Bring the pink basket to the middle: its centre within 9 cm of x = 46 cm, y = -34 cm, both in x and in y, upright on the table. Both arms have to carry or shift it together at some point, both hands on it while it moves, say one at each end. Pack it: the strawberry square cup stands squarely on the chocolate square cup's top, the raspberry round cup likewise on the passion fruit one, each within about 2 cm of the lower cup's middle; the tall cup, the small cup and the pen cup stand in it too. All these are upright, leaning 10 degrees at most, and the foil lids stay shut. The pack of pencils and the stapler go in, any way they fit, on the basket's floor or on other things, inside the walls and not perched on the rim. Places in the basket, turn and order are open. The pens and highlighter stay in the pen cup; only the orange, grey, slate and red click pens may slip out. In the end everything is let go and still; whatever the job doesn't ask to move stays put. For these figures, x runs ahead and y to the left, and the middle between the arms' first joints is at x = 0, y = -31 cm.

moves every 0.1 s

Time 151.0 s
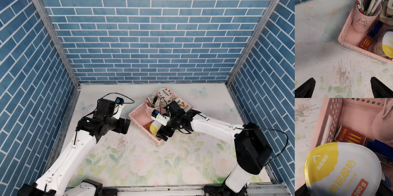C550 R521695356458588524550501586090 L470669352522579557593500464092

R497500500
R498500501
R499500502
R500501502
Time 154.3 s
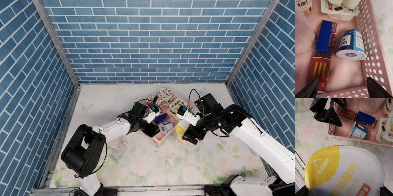C550 R551666335466591523557501582085 L514698361559575529562481424079

R523556484506498506490 L524497497503511493500
R513544492507497507490 L513495494502507496500
R507532497508497508490 L509496494501505497500
R498511504509496509490 L508498494501505498500
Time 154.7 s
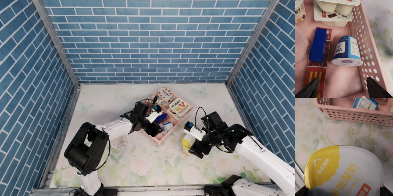C550 R560684329467592522559502581085 L517697361563573528558480421079

R492499507508496508490 L507498493500505499500
R490492507507496507490 L506499494500504499500
R491493505506497507490 L504500495
R492494502504497506490 L501501497
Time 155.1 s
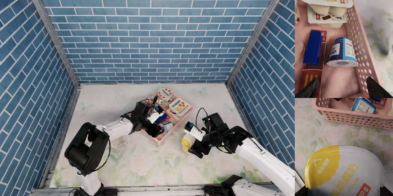C550 R559684331465590525558500582085 L519697360565572526555480419079

R493495501504497505490
R495496501503498504490
R497498500502499503490 L499502500
L499502500
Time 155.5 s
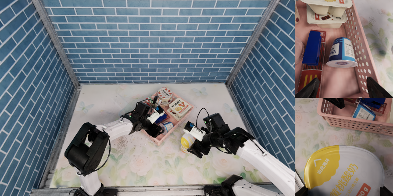C550 R557683331460588527556500583085 L519697360565571526555480419079

hold
hold
hold
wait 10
L505511502500500501500
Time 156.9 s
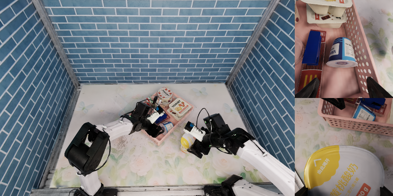C550 R557683331460587527556500583085 L519697360565572526555480419079

L509520503501501501500
L512524504
L512520504502501501500
L511512506
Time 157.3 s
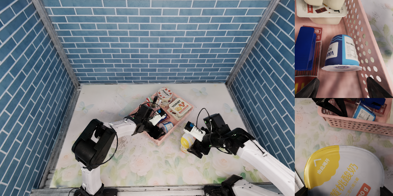C550 R557683331460587527556500583085 L522704360565572524553479418079

L510510506
L509510506
L507510504
L505508503
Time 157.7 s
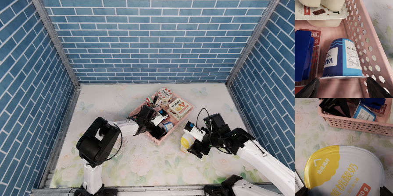C550 R557683331460587527556500583085 L525707362566571525553480417079

L505507502
L505507502
L506508503
L505507502
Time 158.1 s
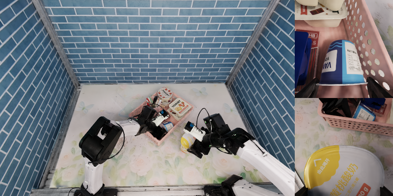C550 R557683331460587527556500583085 L527708363566571525553481417079

L503505502
L501504501
L500503501
L500503501
L500503501
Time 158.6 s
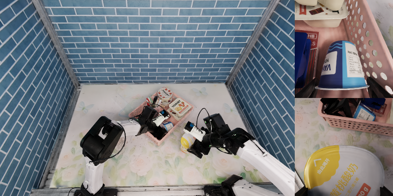C550 R557683331460587527556500583085 L527709363565571526553481417079

L500502500
hold
hold
hold
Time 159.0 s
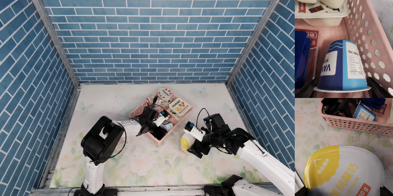C550 R557683331460587527556500583085 L527710363564572526554482418079

hold
L500499500499500500480
L500499500500500500480
L500499500500500500486
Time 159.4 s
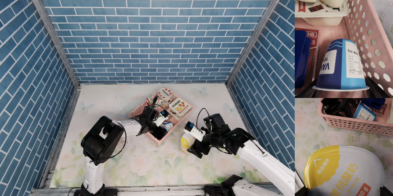C550 R557683331460587527556500583085 L527710363564573526554482418074

L500499500500500500486
L500499500500500500486
L499488501
L498477502
L497466502498498499490
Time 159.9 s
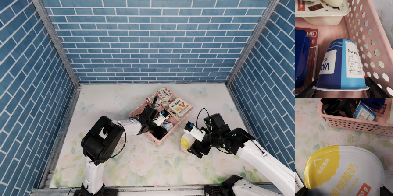C550 R557683331460587527556500583085 L527709362562574524554481418074

L495456503498496498490
L495451502494489496490
L496449504491483495490
L495453503486477494490
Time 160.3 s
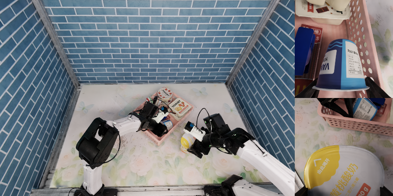C550 R557683331460587527556500583085 L525701361559578522562473427074

L494459502483474495490
L493464500481472495490
L493466499480471495490
L495467499480470495490
